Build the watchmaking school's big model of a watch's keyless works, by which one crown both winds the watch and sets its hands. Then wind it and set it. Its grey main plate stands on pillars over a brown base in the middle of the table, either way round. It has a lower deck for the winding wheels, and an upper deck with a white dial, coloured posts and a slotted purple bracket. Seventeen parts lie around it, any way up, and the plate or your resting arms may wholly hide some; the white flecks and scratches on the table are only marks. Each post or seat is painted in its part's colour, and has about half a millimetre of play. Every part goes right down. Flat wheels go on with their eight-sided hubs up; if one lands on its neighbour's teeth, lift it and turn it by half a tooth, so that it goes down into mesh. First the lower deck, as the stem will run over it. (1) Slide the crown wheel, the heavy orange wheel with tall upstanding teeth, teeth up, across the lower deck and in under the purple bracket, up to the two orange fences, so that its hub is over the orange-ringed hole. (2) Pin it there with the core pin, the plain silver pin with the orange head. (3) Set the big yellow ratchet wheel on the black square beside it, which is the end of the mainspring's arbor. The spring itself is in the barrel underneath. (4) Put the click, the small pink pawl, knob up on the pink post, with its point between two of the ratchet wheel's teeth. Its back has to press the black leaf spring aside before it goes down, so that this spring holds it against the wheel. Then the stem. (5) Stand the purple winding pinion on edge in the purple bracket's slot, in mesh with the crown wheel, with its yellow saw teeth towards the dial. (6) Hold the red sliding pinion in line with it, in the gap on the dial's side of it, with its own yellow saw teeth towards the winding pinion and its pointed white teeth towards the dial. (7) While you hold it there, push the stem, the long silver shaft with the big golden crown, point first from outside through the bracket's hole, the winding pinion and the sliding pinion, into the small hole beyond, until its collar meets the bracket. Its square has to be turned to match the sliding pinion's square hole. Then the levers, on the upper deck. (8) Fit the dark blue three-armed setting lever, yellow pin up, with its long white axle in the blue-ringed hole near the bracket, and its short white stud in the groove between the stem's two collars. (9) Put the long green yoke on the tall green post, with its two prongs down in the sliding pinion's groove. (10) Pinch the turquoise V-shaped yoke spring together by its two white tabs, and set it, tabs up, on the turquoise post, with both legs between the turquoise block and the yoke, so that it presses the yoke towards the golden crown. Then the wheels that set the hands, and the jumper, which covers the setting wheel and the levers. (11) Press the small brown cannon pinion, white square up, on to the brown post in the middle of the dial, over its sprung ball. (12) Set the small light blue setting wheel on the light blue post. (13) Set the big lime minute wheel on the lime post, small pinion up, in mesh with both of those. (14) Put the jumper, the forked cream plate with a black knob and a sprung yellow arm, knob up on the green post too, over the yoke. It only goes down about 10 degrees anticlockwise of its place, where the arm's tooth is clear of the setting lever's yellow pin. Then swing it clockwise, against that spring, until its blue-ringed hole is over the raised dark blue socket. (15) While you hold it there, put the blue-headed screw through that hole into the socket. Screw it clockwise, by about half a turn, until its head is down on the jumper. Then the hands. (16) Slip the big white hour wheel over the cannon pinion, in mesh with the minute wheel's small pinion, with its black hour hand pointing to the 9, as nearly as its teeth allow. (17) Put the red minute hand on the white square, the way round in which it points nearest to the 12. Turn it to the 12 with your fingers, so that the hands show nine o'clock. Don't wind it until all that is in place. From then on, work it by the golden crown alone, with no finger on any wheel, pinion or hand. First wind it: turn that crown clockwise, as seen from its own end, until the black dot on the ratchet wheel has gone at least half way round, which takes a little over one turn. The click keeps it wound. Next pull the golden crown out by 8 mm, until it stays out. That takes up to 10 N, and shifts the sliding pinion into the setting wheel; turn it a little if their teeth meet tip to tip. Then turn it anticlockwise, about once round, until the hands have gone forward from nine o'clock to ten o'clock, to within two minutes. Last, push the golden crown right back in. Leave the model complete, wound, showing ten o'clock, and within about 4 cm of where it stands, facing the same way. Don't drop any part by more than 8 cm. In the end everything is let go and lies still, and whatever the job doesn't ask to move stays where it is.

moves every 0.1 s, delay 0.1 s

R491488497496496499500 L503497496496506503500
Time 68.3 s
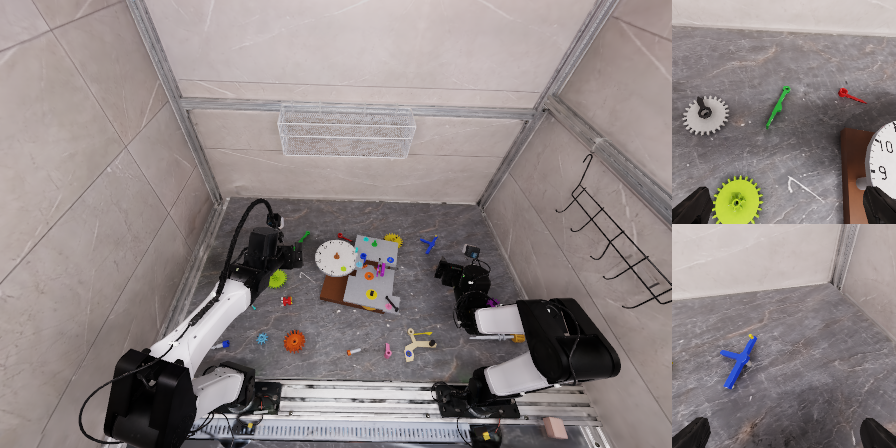C549 R607691380523534591597500475094 L469669375517561577599487489094

R483477494492491499500 L506493492493511506500
R474469492489486498500 L510487489490516508500
R466469493486482497500 L513481490490519509500
R462485489480480496500 L514484487489521509500
R461496484475479495500 L514490484487522510500
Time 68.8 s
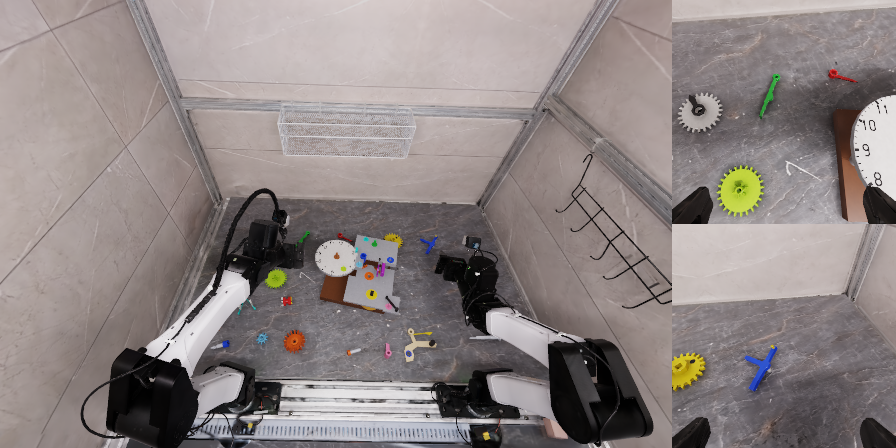C549 R598677379511539591599497489094 L472665373523570568597494475094

R462497481475479495500 L513493481487521509500
R462492480476479495500 L513492482487521509500
R463488479477479495500 L511491482488520509500
R463487479478479495500 L512490482488520508500
R464486478478479495500 L512491481488519508500
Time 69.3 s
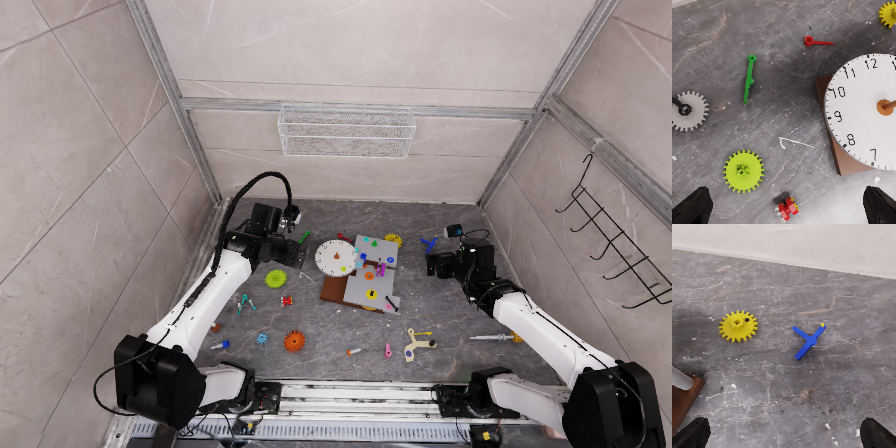C549 R584671375492561579599493515094 L475662369527581552589499455094

R464489477478478495500 L512492481488518507500
R465491477477479495500 L508494485492514505500
R468492477479480496500 L505497488494509503500
R477496480484485497500 L503498490497506501500
R481497480486487497500 L504496494498504500500
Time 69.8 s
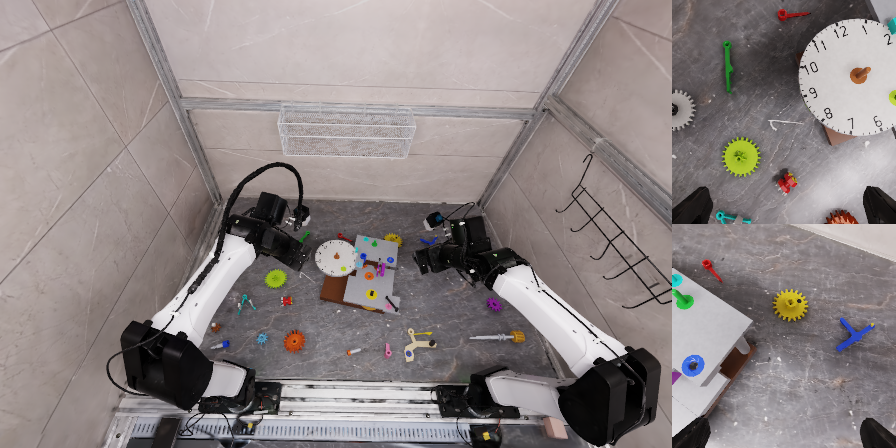C549 R571665371479577560592495539094 L476661364527587540582500443094

R483496482487489498500 L504495497499503499500
R482492486489489498500 L504494498
R486492489492491499500 L504495499
R488494489492492499500 L503497499
R490495489493493499500
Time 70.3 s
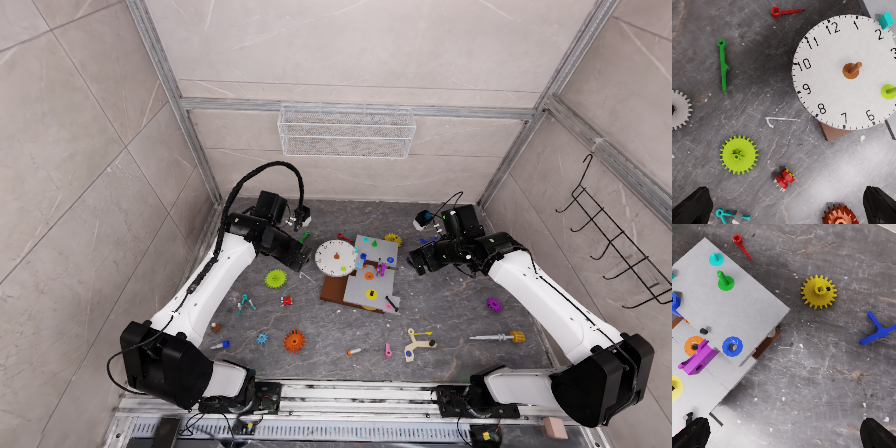C549 R565664367475584548587498549094 L477659364529588539581499441094

R489493491493493500500
R489493491494493500500
R488492491494493500500
R489494491494493500500
R491495492495494500500
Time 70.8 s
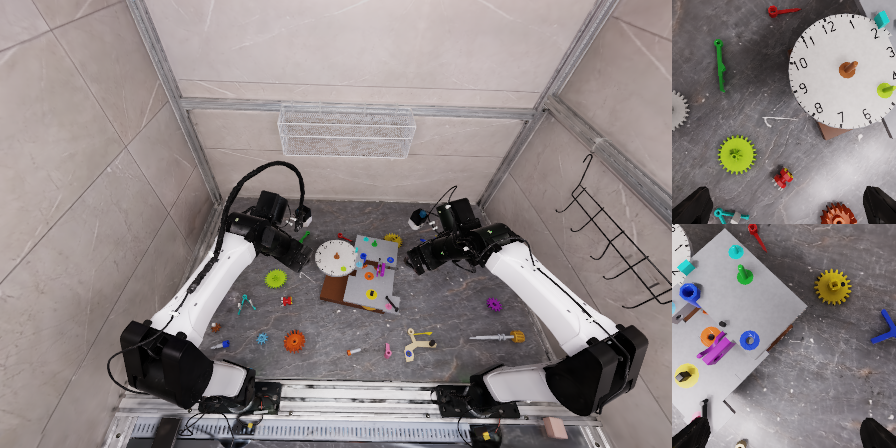C549 R562662366473587542584500554094 L477659363529588538581499441094

R494497493497496500500
R495497494498497500500
R496497495498497501500
R497497496
R497496496
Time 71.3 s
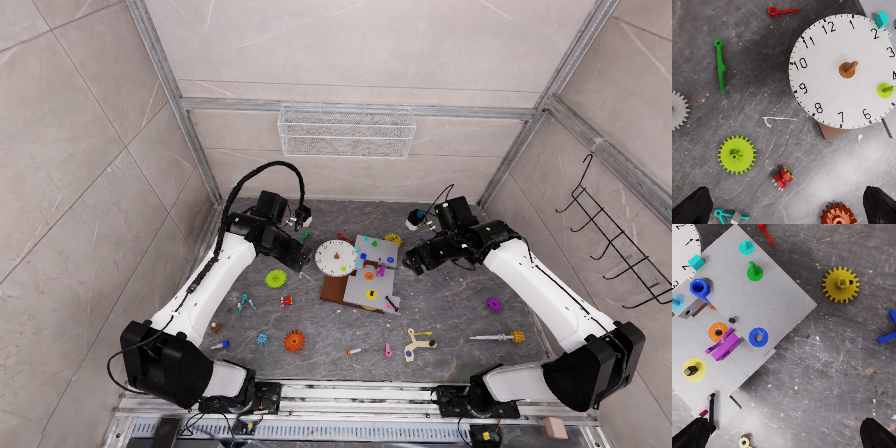C549 R562662365473587540583501556094 L477659363529588538581499441094

R497496498
R498498499
hold
hold
hold
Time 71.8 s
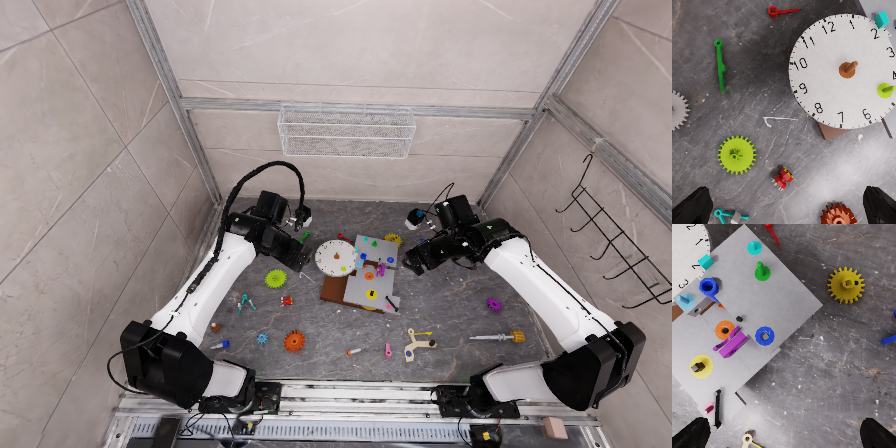C549 R561661364471588539582502557094 L477659363529588538581499441094

hold
hold
R488505493501495499460 L488500497501494500500
R475510486501491499460 L476500492501489501500
R467514481501487498460 L468500488501485501500
R467518479501487498463 L461501484501482501500
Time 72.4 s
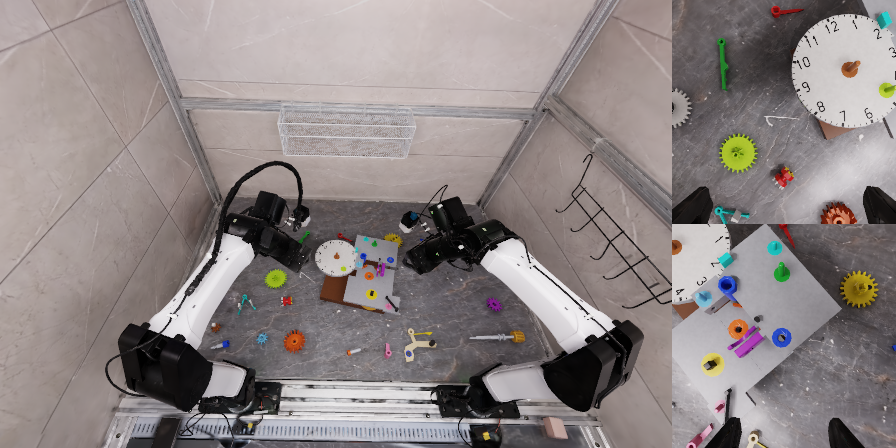C549 R552663359467588534575502566036 L473658362527587542585500447094

R469518481501487498473 L459503483499481501500
R470518483502488498491 L460506482498481501500
R469518483502487498500 L460508481497481501500
R468520483502487498500 L461509479497481501500
R469521484502487497500 L462508479497481501500
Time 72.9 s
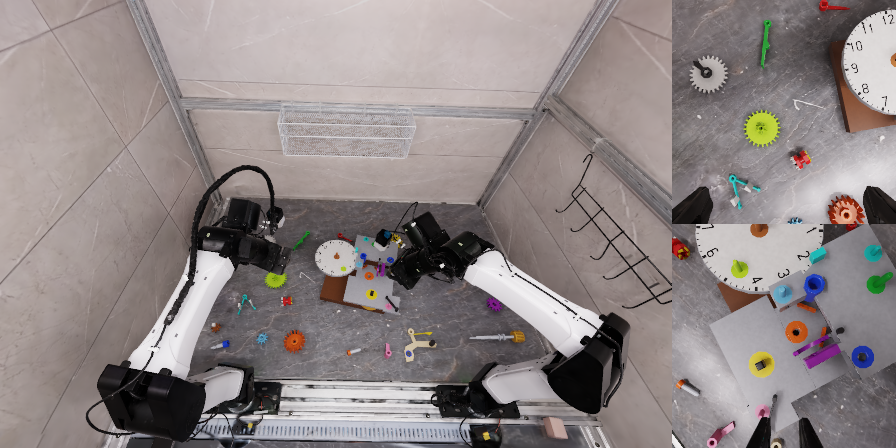C549 R539668351462588528562501579019 L460657358519586548593500464094

R468522483502487497500 L462508479497481501500
R468522483502487497500 L462509478496481501500
R469521484502488498500 L462510478496481501500
R469522484502487498500 L463510478496481501500
R468521483503487498500 L463509478496481501500
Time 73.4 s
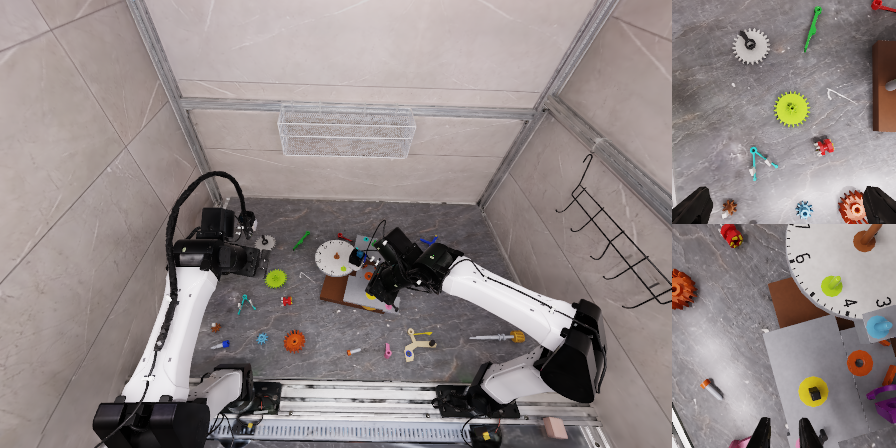C549 R525674343459589520544500590019 L447656353507586551599500486094

R468521483503487498500 L464509478496482500500
R467521482502487498500 L464509478496482500500
R467519483502487498500 L465510477496482500500
R467516485503487499500 L468510477496483500500
R463512485503486501500 L468510477497483500500
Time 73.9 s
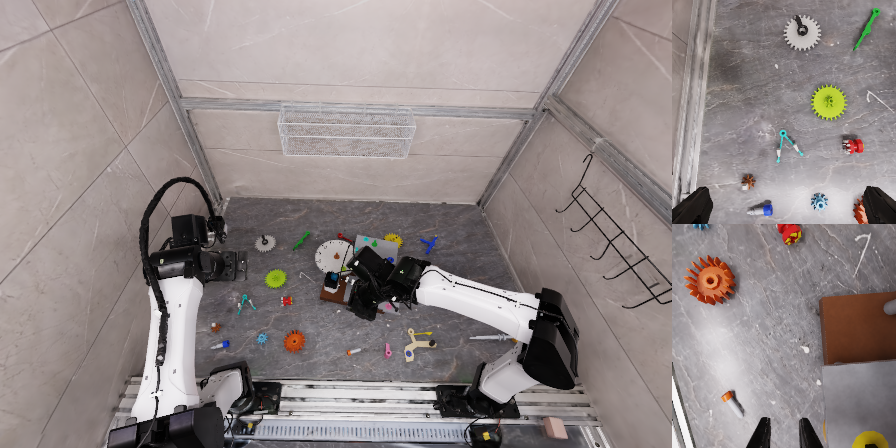C549 R512683334460591511526500597019 L432656348495586551600500509094

R461509485503485502500 L467510477497483500500
R461509484503485502500 L468509478497484500500
R461510482502485501500 L468509478497484499500
R461511481502485501500 L469509479497485499500
R462511481502485501500 L470508480497486499500
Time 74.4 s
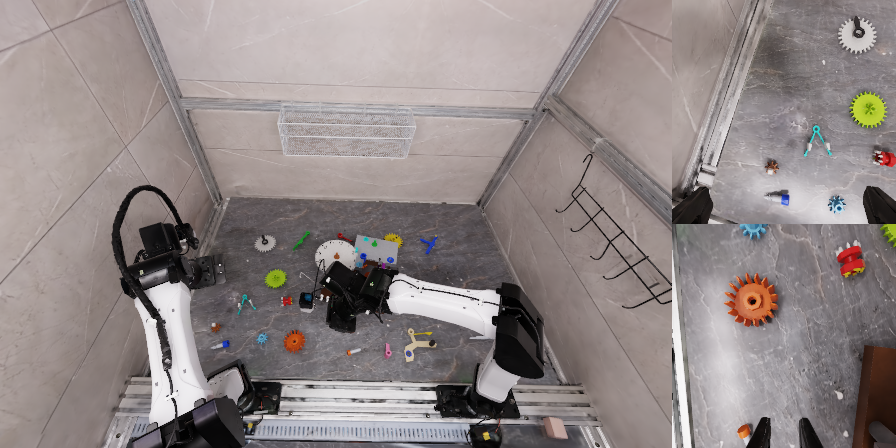C549 R495689325459591504504498600019 L417656341482586548594500535094

R463513481501485501500 L483508486497492499500
R465512481501485501500 L493508492497497499500
R468511483501487501500 L500507495
R476508486501489500500 L501507495
R481509489500491500500 L501507495
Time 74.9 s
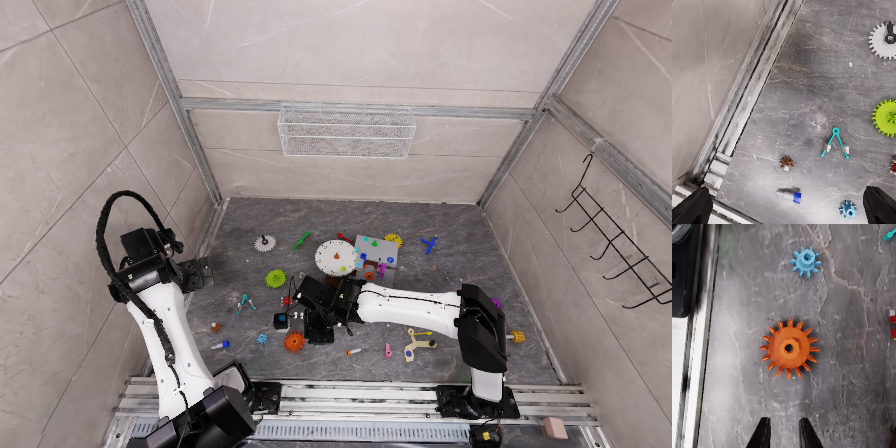C549 R482694319459591497486497599019 L413656340479586547592501539094

R486509491500493500500 L500507495
R490511492500494499500 L500507496
R492511492500495499500 L501506496
R492509493500496500500 L502504498
R492507494500497500500 L501502499
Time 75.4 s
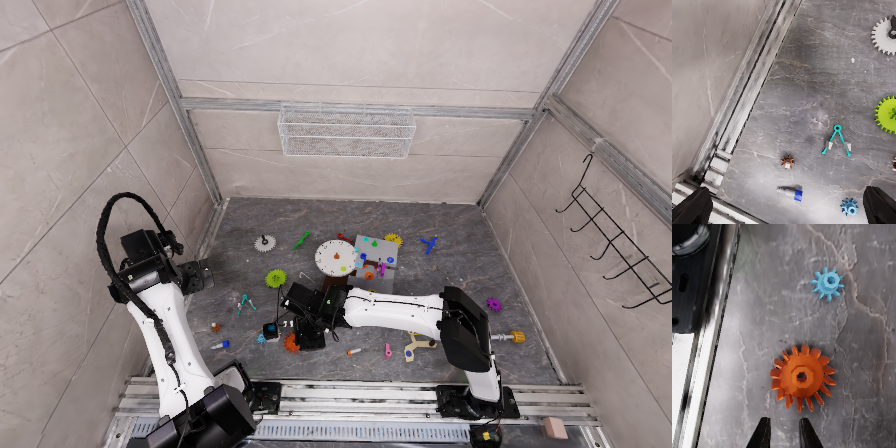C549 R479697316461592495480497598019 L413657339480587545592501539094

R492506495500497501500
R491506496500497501500
R492506496500497501500
R493505497
R495503497
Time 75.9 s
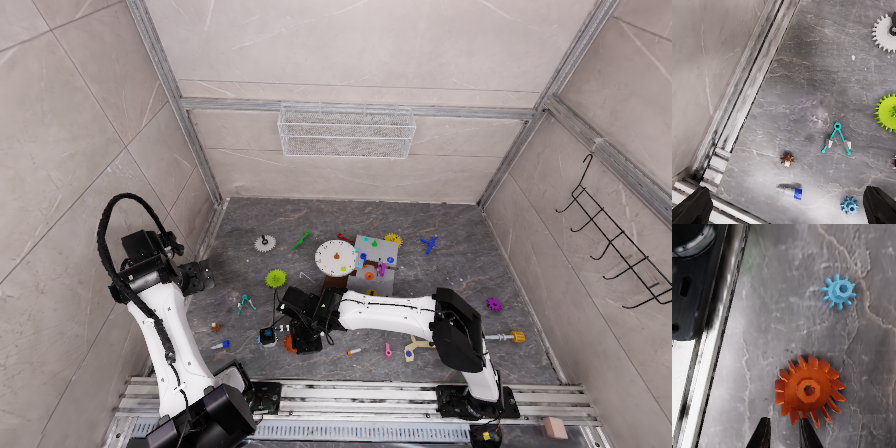C549 R477699315461592494477497597019 L414658339480587545592501539094

R496501498
R496500498
R497501498
R498501499
R499502499
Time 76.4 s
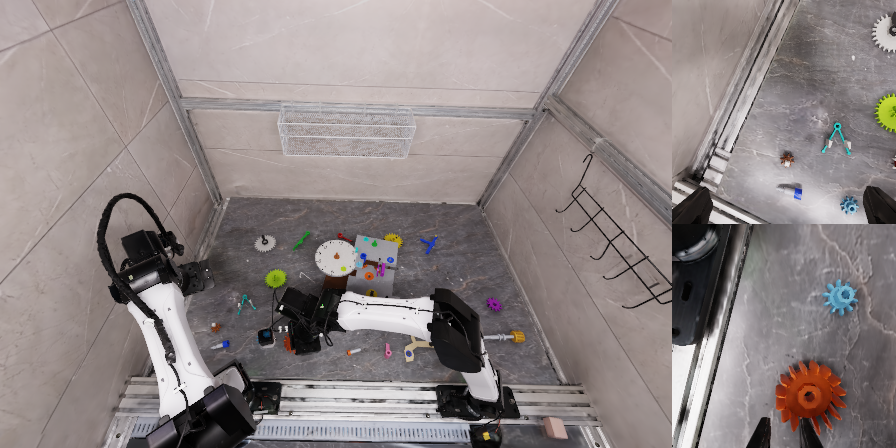C549 R476699315460591494476496597019 L414658339480587545592501539094

hold
hold
hold
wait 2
R501509500499500497500
R501516500498499496500
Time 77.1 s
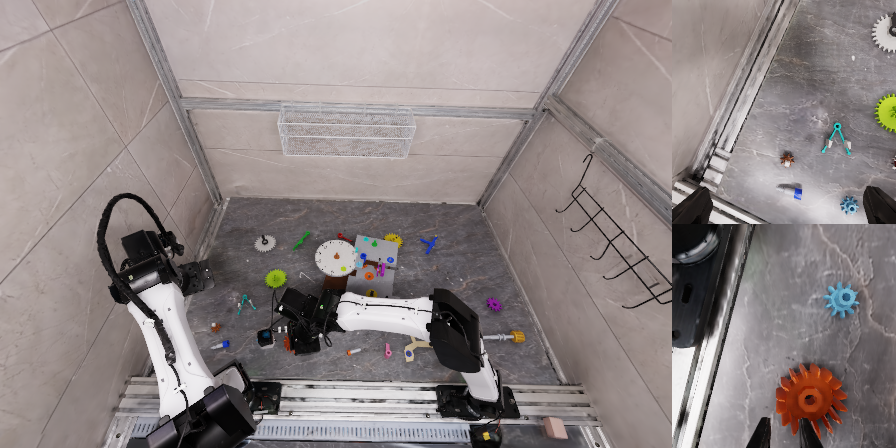C549 R475700315460591493476497597018 L414658339480587545592501539094

R501518500498499495500
R502517499499499495500
R502511500499500496500
R502506501
R502505501
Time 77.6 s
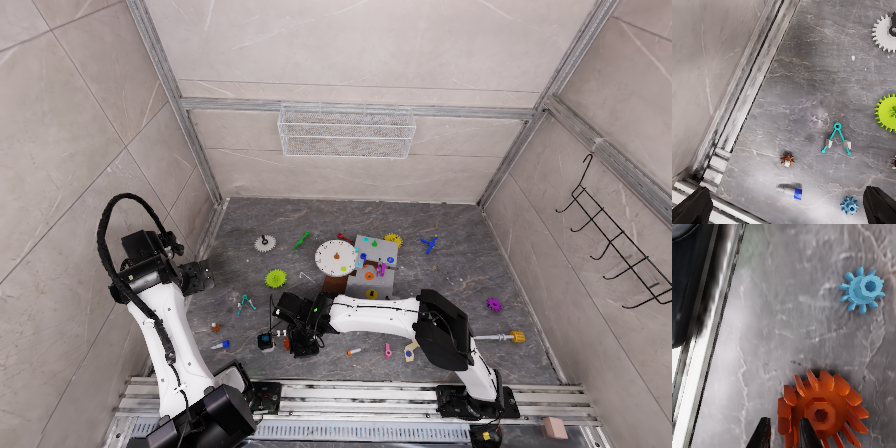C549 R475707314465593491475500597018 L414658339480587545592501539094

R502506500500500497500
R502508500499500497500
R502507500
R503506500
R503505500500499498500
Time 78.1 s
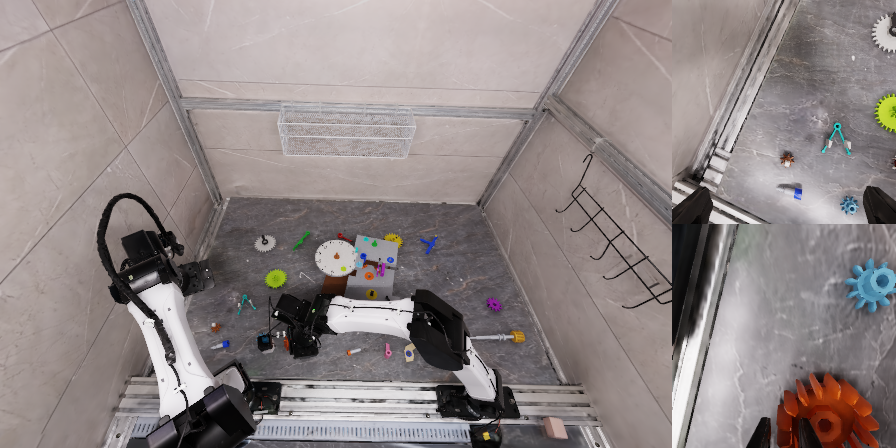C549 R475710314466594491475501597018 L414658339480587545592501539094

R502504500
R502503500
R502502501
hold
hold
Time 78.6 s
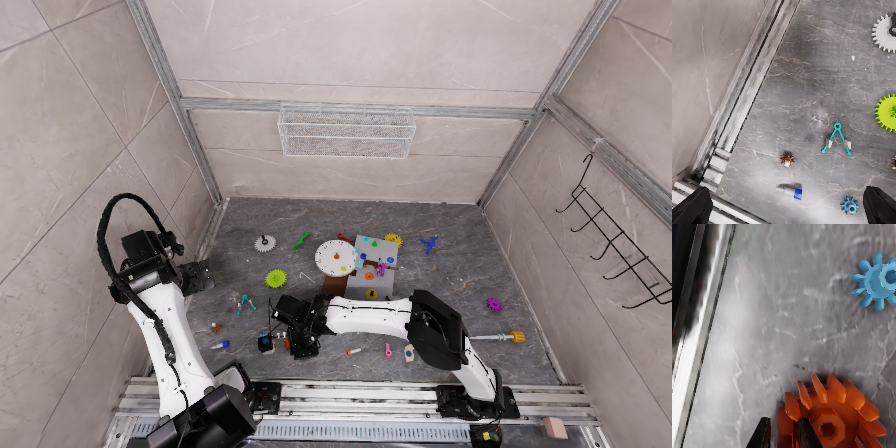C549 R476711314467594490474501597018 L414658339480587545592501539094

hold
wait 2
R502500500
R502501500
hold
hold
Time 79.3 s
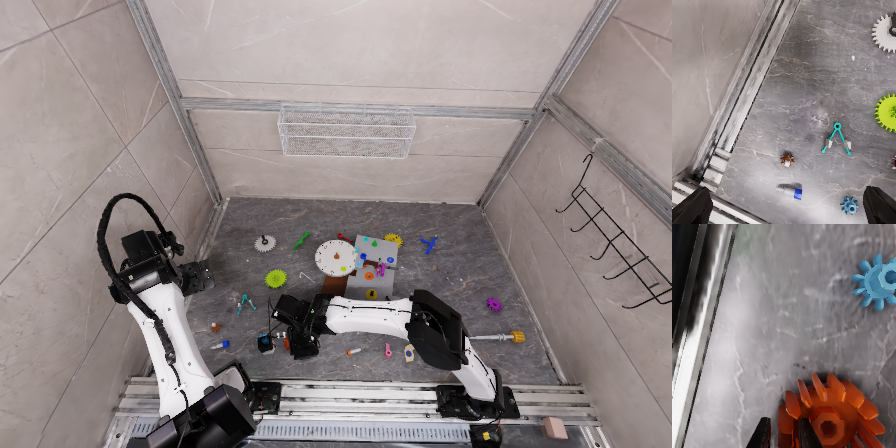C549 R476710314468594490474501597018 L414658339480587545592501539094

hold
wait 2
R500500500500501500482
R500500501500501500482
R500500501500501500492
R500500501500501500492
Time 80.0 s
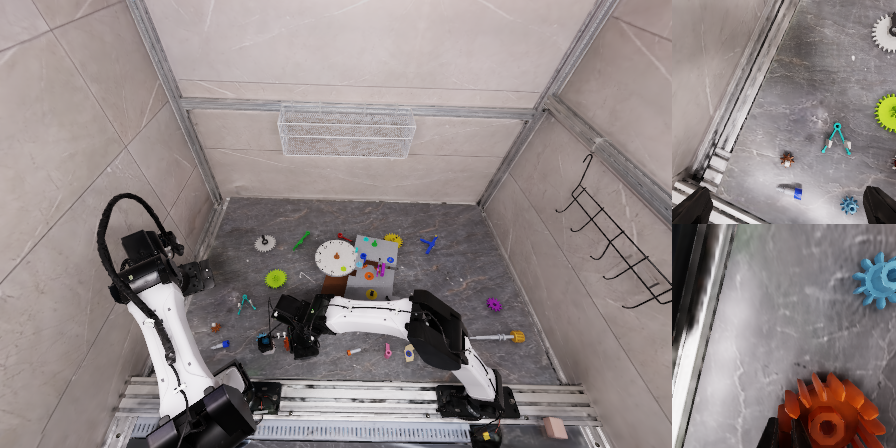C549 R476710314468594490475501597009 L414658339480587545592501539094

R500500500500500500492
R508489503500503500492
R515479506500506500492
R530479507500513500492
R543480509500519500492
R547473513501523501492
R539467518503525503492
R525455520504526506492
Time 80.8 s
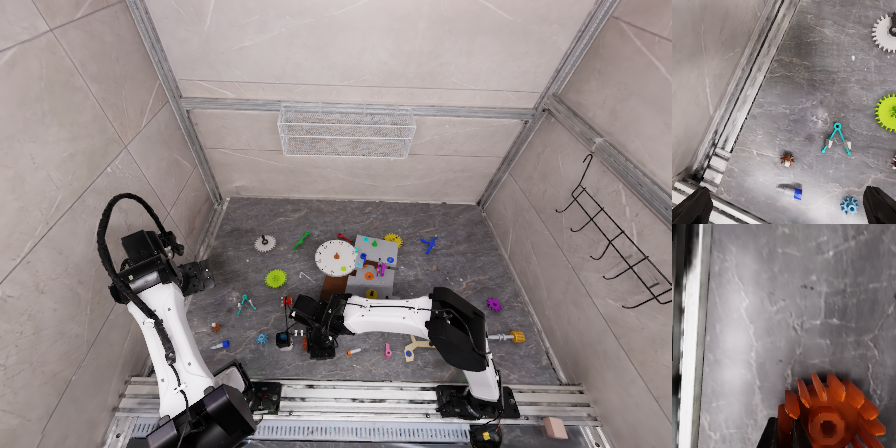C549 R492709315473596493493505600009 L414658339480587545592501539094

R518446519505526507492
R513441517504526507492
R515441516503526505492
R518445521503527503492
R518445526503527503492
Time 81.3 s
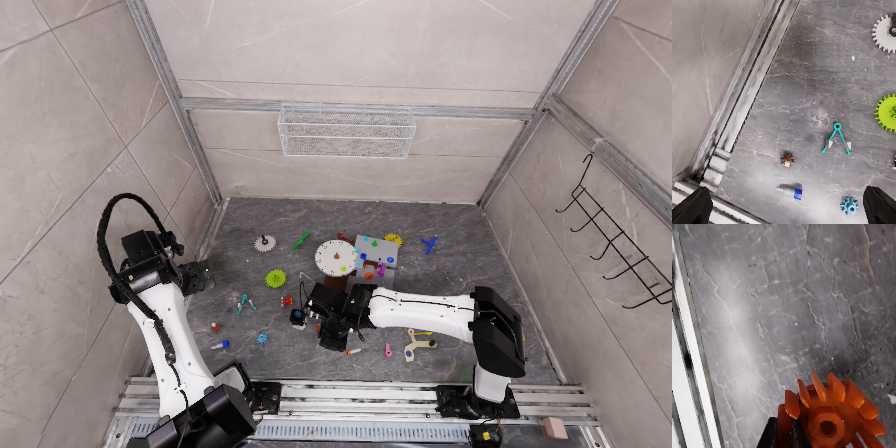C549 R499694320471596503523504597009 L414658339480587545592501539094

R521451535504527504492
R524458541505527504492
R526469544505527504492
R525476546505526504492
R515478533505518504492
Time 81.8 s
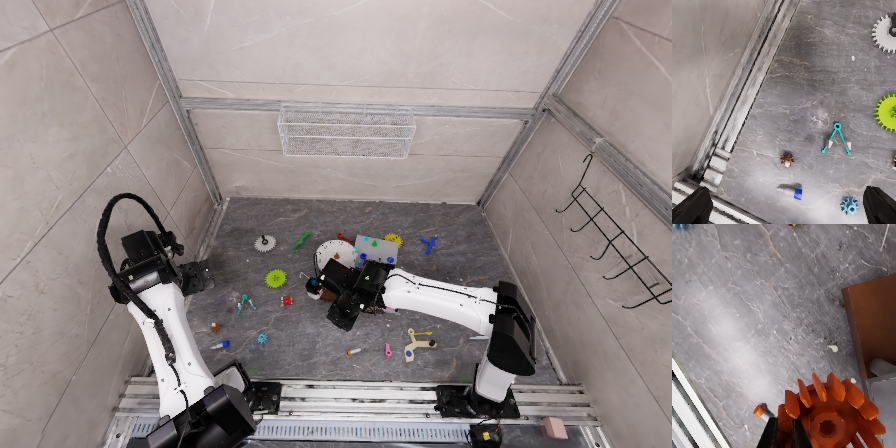C549 R509686335476596512555503583009 L414658339480587545592501539094

R514478533506518505492
R514479534506518505492
R510479529506515505492
R511480532507515505492
R510482530507514504492
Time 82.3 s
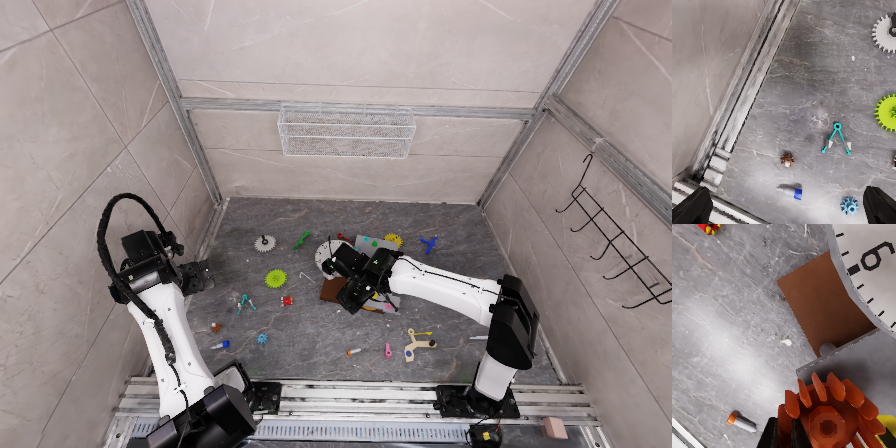C549 R514686343479596516569503573009 L414658339480587545592501539094

R509483529507514504492
R507484527507512504492
R504489523507509504492
R502492518506506503492
R500495516506505503492
